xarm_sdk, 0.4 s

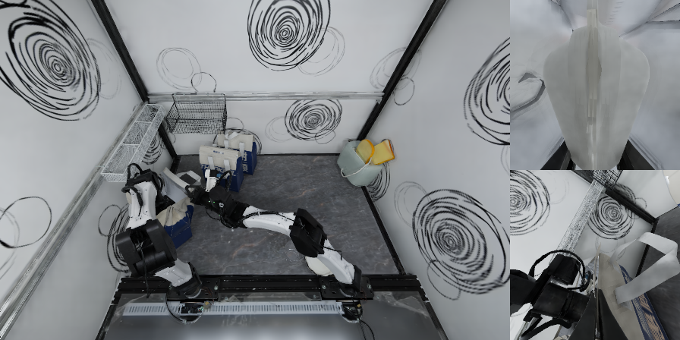R 310 326 273, 52 85 -1, 40 -25 -88, 3. L 237 435 158, -4 6 -100, 81 -58 -7, 40. Camera -121 60 900, 64 0 -77, -1 -100 0
right.set_servo_cartesian([310.0, 326.1, 273.1, -90.8, -28.0, -31.0])
right.set_gripper_position(26)
left.set_servo_cartesian([236.8, 435.2, 158.2, -176.0, -1.2, 54.4])
left.set_gripper_position(370)

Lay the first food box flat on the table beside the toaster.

right.set_servo_cartesian([309.8, 327.1, 275.6, -90.0, -28.0, -31.0])
right.set_gripper_position(0)
left.set_servo_cartesian([236.8, 435.2, 160.1, -176.2, -1.6, 54.4])
left.set_gripper_position(310)
